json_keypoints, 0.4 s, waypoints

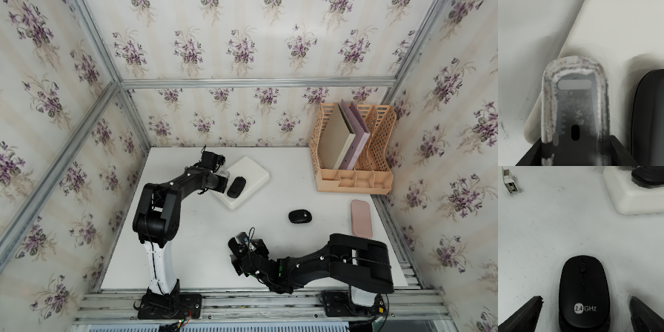R 178 68 45, 66 50 -56, 61 -79 1, 84. L 463 174 62, 46 -17 -87, -35 -94 0, 56. Camera -127 49 895, 64 -1 -77, -1 -100 0
{"right": {"points": [99.0, 8.0, 112.5, 146.2, 109.2, 44.5, 209.8, 27.2, 45.8]}, "left": {"points": [408.3, 195.3, 166.3, 450.1, 138.8, 61.9, 476.7, 209.9, 61.7]}}

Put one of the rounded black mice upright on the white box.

{"right": {"points": [117.1, 16.0, 84.0, 161.1, 121.1, 19.4, 227.8, 40.6, 18.5]}, "left": {"points": [408.7, 194.5, 168.0, 453.8, 145.7, 63.8, 474.6, 200.9, 63.6]}}
